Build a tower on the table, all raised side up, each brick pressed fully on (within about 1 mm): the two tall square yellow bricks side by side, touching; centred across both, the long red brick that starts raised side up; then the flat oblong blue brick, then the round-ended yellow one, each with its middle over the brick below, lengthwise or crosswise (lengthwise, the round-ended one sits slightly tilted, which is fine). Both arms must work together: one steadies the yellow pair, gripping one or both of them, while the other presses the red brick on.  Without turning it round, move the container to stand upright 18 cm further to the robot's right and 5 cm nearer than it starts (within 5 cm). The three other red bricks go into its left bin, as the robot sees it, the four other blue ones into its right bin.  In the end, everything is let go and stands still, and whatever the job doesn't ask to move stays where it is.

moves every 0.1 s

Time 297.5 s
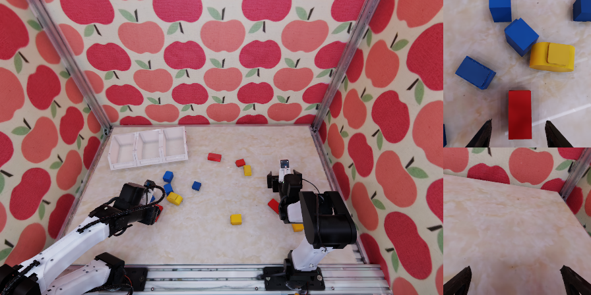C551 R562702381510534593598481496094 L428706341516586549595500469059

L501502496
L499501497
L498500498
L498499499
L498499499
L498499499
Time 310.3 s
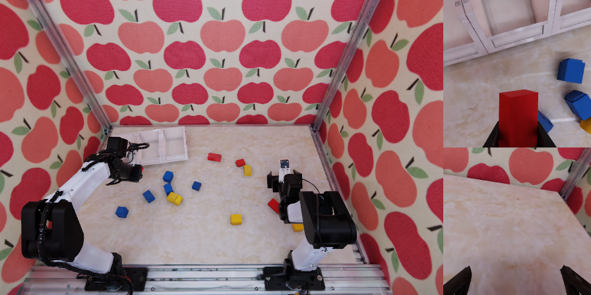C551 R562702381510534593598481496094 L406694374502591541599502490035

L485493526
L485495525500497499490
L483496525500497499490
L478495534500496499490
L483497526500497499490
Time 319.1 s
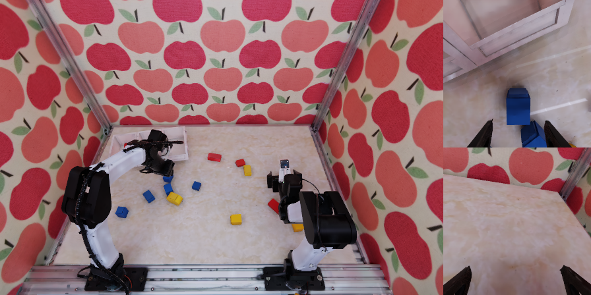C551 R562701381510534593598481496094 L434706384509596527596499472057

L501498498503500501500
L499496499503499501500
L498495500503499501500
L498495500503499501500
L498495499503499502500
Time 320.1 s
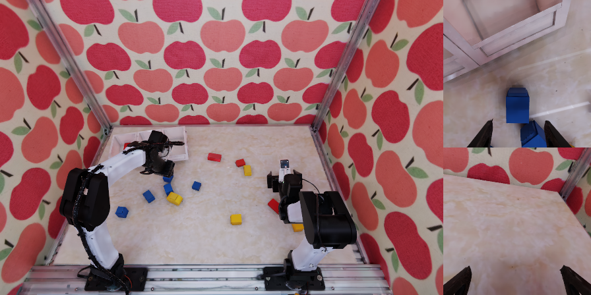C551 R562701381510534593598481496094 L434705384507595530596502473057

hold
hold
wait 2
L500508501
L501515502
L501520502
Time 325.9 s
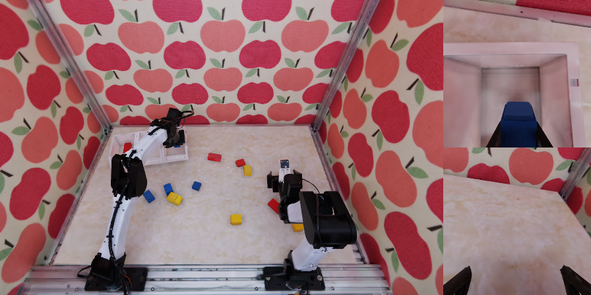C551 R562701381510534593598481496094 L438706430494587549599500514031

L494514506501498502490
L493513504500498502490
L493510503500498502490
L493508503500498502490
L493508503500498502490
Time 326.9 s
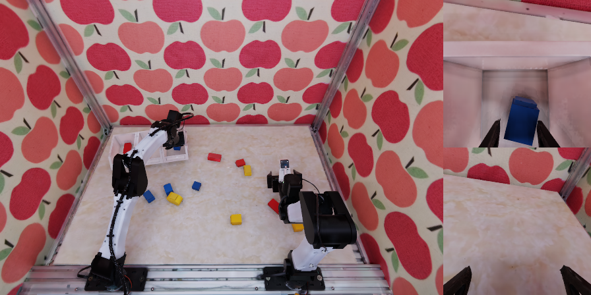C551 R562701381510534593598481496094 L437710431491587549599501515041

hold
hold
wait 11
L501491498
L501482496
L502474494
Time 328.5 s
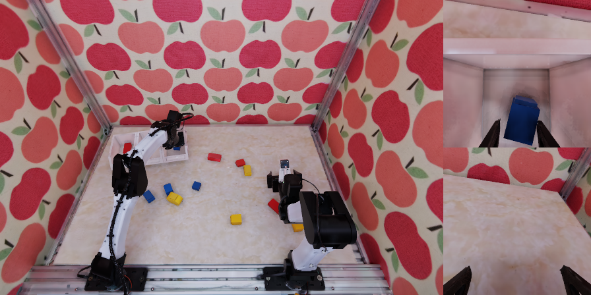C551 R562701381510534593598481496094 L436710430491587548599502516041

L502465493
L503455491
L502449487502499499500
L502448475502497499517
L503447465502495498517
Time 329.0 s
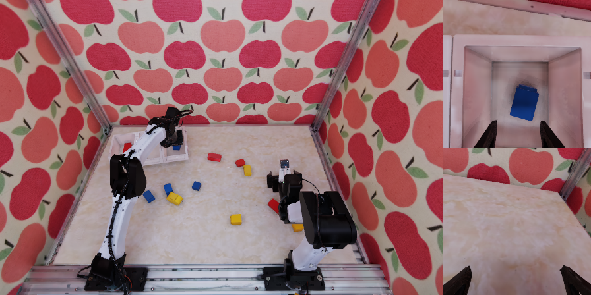C551 R562701381510534593598481496094 L436703425490589545598502518052

L503451457502495498510
L503461456502494498500
L502473456501493498500
L501481458502493498500
L501484474503494499500
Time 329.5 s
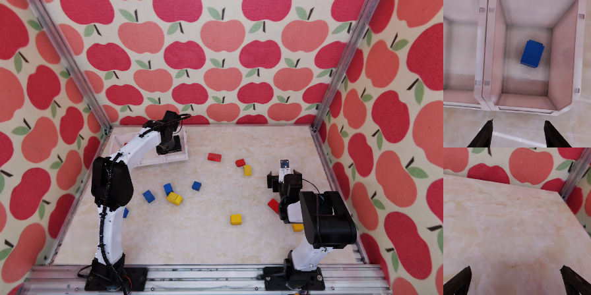C551 R562701381510534593598481496094 L436695406488591540597502524057

L501484474504494499500
L502484472505494498500
L500489460503493498500
L502484473504495498500
L502485476505495498500
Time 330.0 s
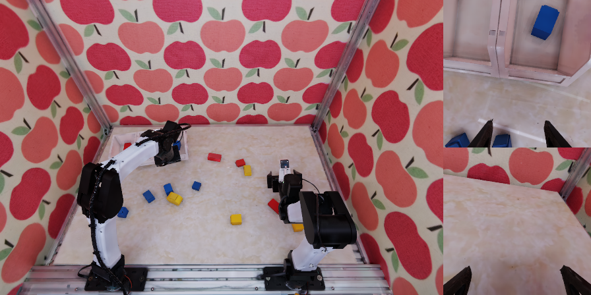C551 R562701381510534593598481496094 L437696393486591538595502530057

L501491473504494499500
L499499461502493499500
L501494473503495499500
L501494475504494499500
L501497476505494499500
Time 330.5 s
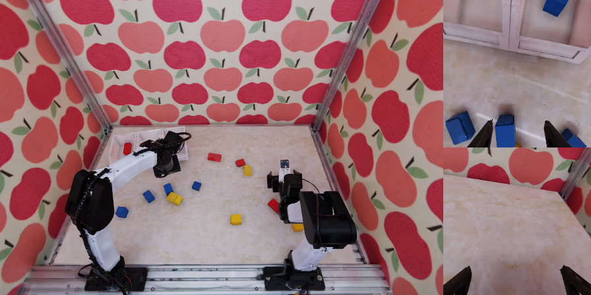C551 R562701381510534593598481496094 L437699380484592537594502535057

L499502471503494500500
L500500474503495499500
L500498483504495499500
L499499488504495499500
L500499491504496500500
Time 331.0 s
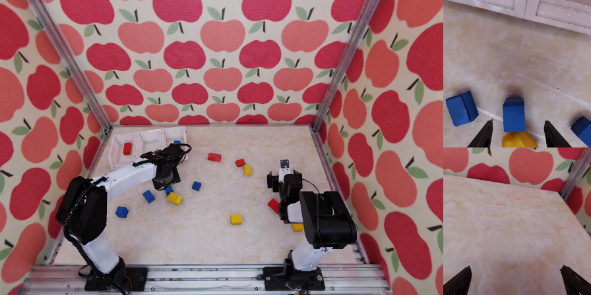C551 R562701381510534593598481496094 L437703370482592535592503540057

L500498493503497500500
L500496494503497500500
L499495494503498500500
L499495494503498500500
L499496493503498500500
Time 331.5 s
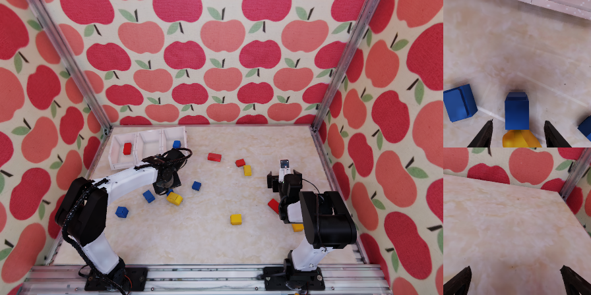C551 R562701381510534593598481496094 L437706367481592534591503542057

L500495495503499500500
L499493497503499500500
L499491499503499500500
L499490500503499500500
L499490500503500501500
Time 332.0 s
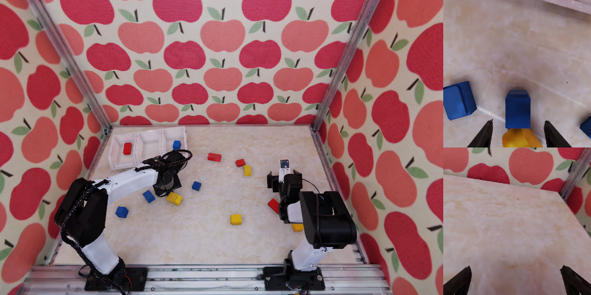C551 R562701381510534593598481496094 L437707366481592534590502543057

L499491500
L499492499
L499496499
L498499499
L498501498
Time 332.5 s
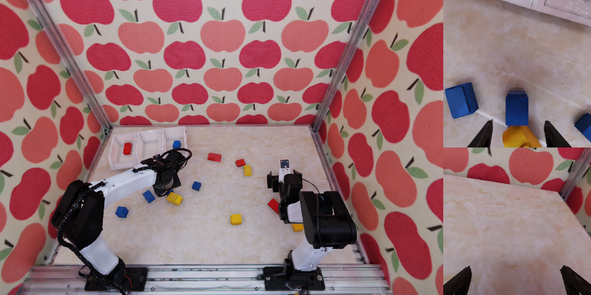C551 R562701381510534593598481496094 L437704367481591537590501543057

L499501498
hold
hold
hold
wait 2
L500509501
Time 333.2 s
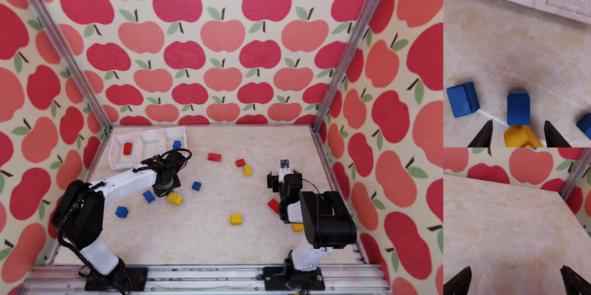C551 R562701381510534593598481496094 L437704366481591537590502543057

L499516502
L499520503
L500517506
L502516508
L502516508
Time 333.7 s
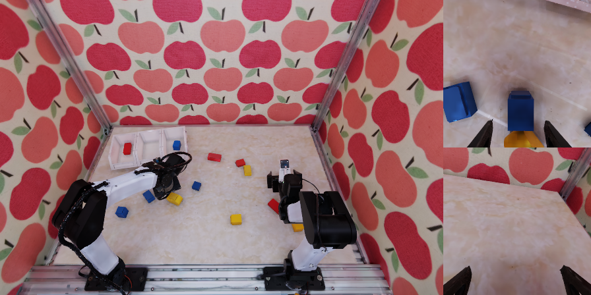C551 R562701381510534593598481496094 L437708366481591537590501543057

L501517507
L500517507
L499517507
L499517507
L498514506
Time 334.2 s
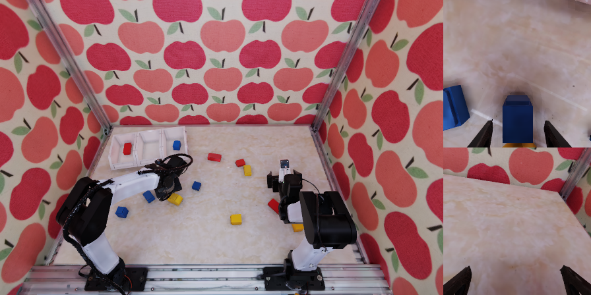C551 R562701381510534593598481496094 L437712367481591537590501543057

L498512505
L498509505
L498509504
L498509504
L498509503
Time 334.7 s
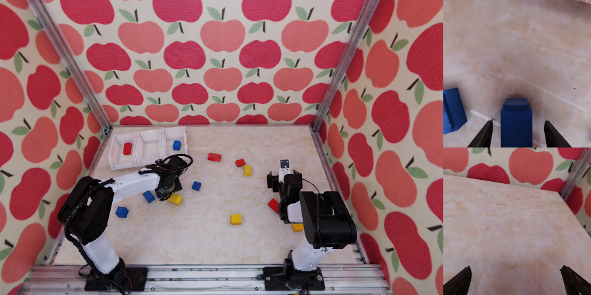C551 R562701381510534593598481496094 L437713368481591538590501543057

L498507502
L500504502500500499460
L501501501500500499460
L501501500500500499475
L501501499500500499485
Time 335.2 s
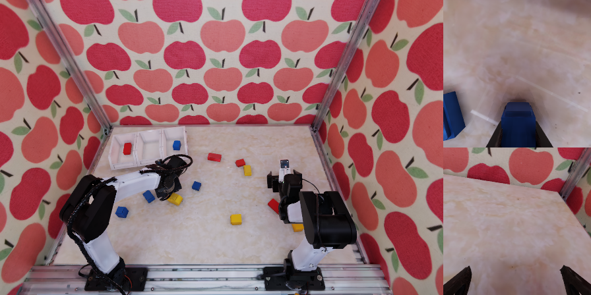C551 R562701381510534593598481496094 L436715368481591537590501543031

L501501499500500499485
L501501499499500499485
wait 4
L501492499
L500483499
L501469511503505498490
L502455524508509497490
L503445543513514498490
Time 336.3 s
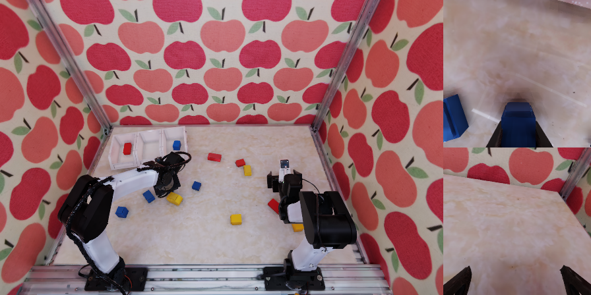C551 R562701381510534593598481496094 L436711371484591537592500540031

L504441556515517498490
L505449558513518500490
L506460554510518502490
L506473549507517504490
L506483546503513504490
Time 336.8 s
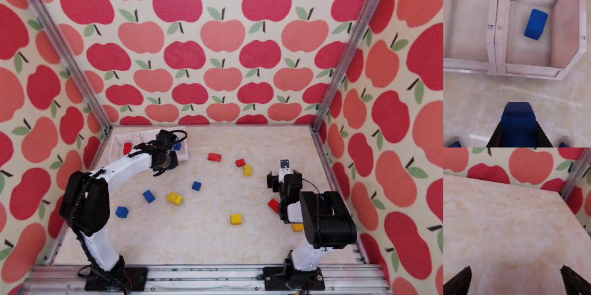C551 R562701381510534593598481496094 L437697392494586550597494522031

L505484546501509503490
L504483547500506503490
L503489544497504503490
L501495541494502504490
L500501537492502504490
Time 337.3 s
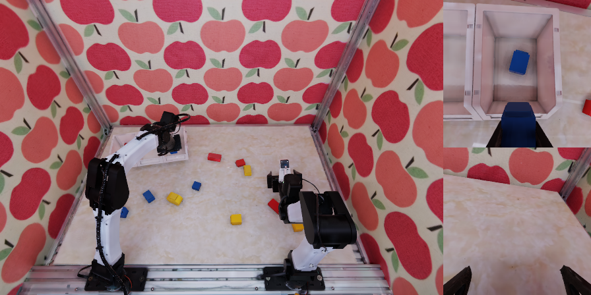C551 R562701381510534593598481496094 L439694413496587549598496517031

L499515527491501504490
L498524516490501504490
L497522505492501504490
L498520501495501503490
L499514500
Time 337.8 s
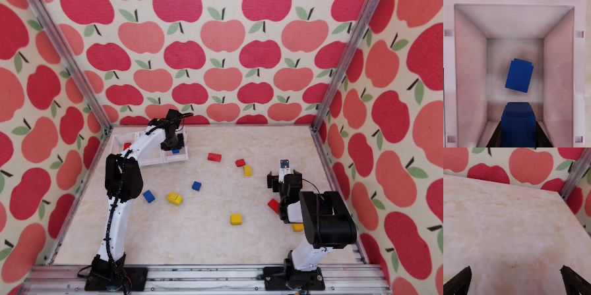C551 R562701381510534593598481496094 L439704418493592540599500516031

L500510502
L500511503
L500509505503500501490
L501506507504500501490
L501503507504500501490
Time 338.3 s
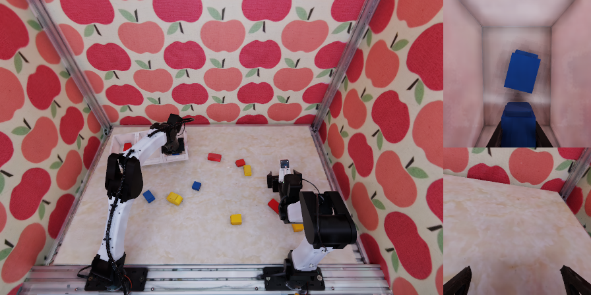C551 R562701381510534593598481496094 L438710417493592538599501516031

L501502507504500501490
L501503507504500501490
L500504506503500501490
L500502506503500501490
L500499506503500501490
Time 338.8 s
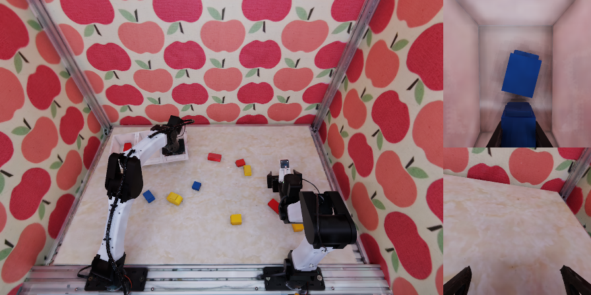C551 R562701381510534593598481496094 L439712418493592539599500516031

L500499505
L500499504
L500499504
L500499503502500501517
L499499502501500501517
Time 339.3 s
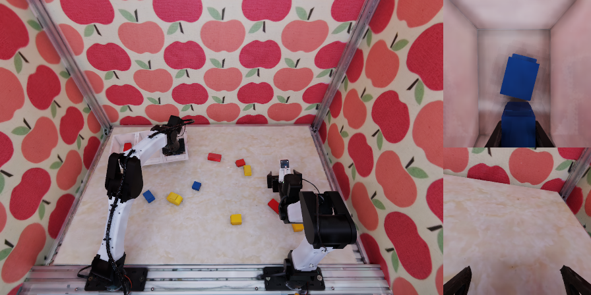C551 R562701381510534593598481496094 L439712419494591540599500516039

L499499502501500501514
hold
hold
hold
hold
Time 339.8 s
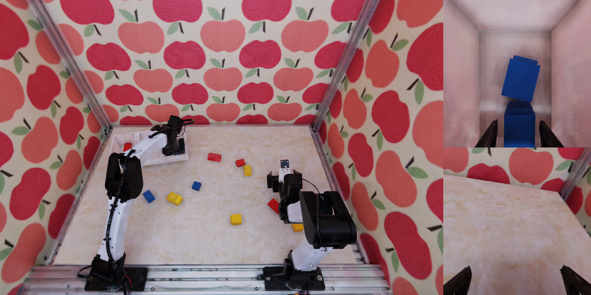C551 R562701381510534593598481496094 L439712419493591541599501516046

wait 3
L501491500
L500482500
L500474499
L500469498
L498466493
L496462488
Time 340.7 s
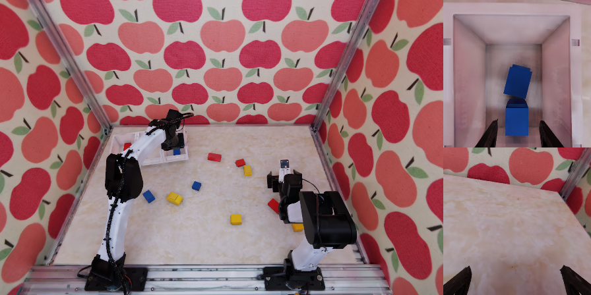C551 R562701381510534593598481496094 L439703420493590543599500516046

L487458472499502500512
L479452458501504499512
L474450451503505498507
L476445460508505496500
L480452468511505495500
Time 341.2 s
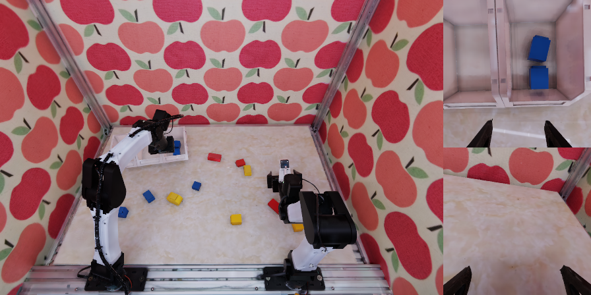C551 R562701381510534593598481496094 L430692404493591540599502512057

L490469480508504495500
L491479478506504496500
L489481475506505496500
L483481464506505496500
L488476474508504496500
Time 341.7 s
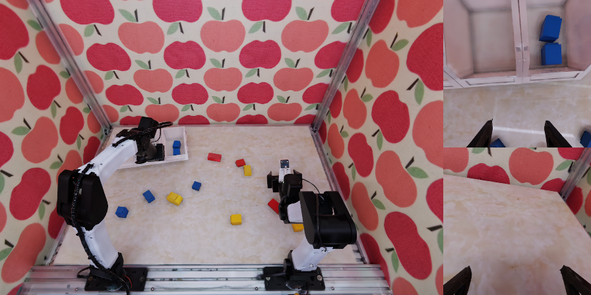C551 R562701381510534593598481496094 L423689392496591542600501509057

L489474477510504496500
L489479475509505496500
L484486465507506497500
L488485475507505497500
L490485476508505497500
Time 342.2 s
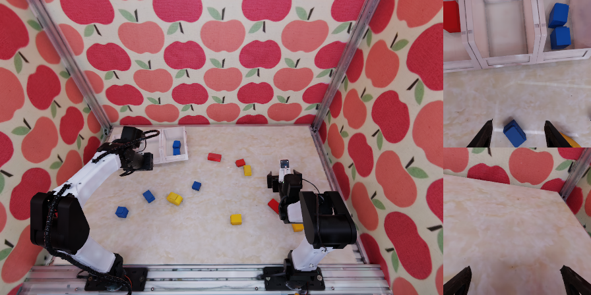C551 R562701381510534593598481496094 L416686380498588547600500506057

L490488474509506497500
L484493464508506497500
L489489474507505497500
L490489477509505497500
L491494475508506498500
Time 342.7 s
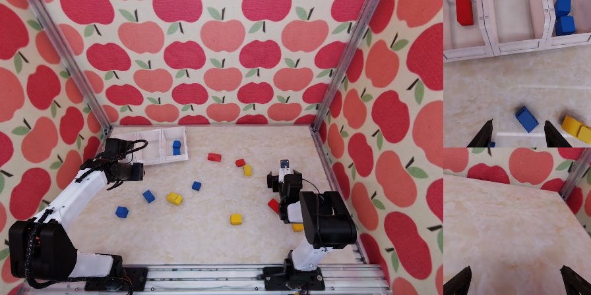C551 R562701381510534593598481496094 L409686369500586551600499502057

L486502464507506498500
L491496474507506498500
L492496477508507499500
L492500476508507499500
L487507467508507499500
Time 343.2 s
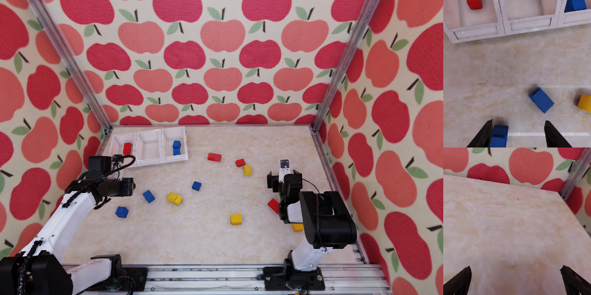C551 R562701381510534593598481496094 L401690356501584554600500500058

L493502476507507499500
L494504479508508499500
L496508481508509499500
L493514476507508499500
L496509480508508500500
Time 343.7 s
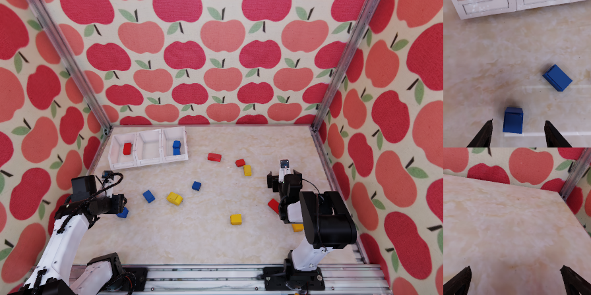C551 R562701381510534593598481496094 L395696344501582557600500498058

L500506488509509500500
L503506493508508500500
L504506496507507499500
L504503498507507499500
L503500499507506499500
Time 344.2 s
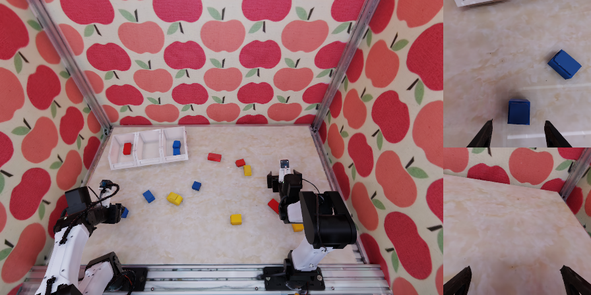C551 R562701381510534593598481496094 L393701340503581559600501494058

L504499500507505500500
L504500500507505500500
L504501499507505499500
L503500499506504499500
L505497501506504499500
